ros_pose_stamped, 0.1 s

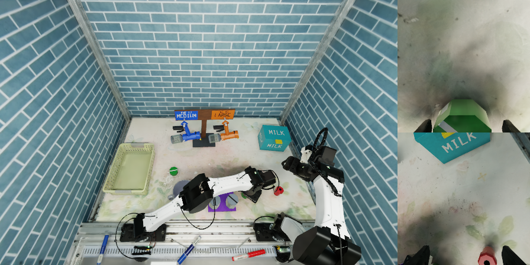R 246 -384 182, 58 2 -82, -38 -88 -29, 72. L 178 -201 21, 13 -14 -98, -64 -77 2, 66. Camera -128 61 883, 64 -1 -77, 0 -100 1
right_pose: {position: {x: 0.2463, y: -0.3842, z: 0.1823}, orientation: {x: -0.924, y: 0.233, z: -0.291, w: 0.082}}
right_gripper: {position: 0.0720}
left_pose: {position: {x: 0.1777, y: -0.2011, z: 0.0207}, orientation: {x: 0.937, y: -0.337, z: 0.086, w: 0.042}}
left_gripper: {position: 0.0665}

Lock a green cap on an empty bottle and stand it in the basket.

right_pose: {position: {x: 0.2463, y: -0.3841, z: 0.1822}, orientation: {x: -0.925, y: 0.233, z: -0.290, w: 0.082}}
right_gripper: {position: 0.0727}
left_pose: {position: {x: 0.1804, y: -0.1973, z: 0.0146}, orientation: {x: 0.937, y: -0.338, z: 0.083, w: 0.032}}
left_gripper: {position: 0.0670}
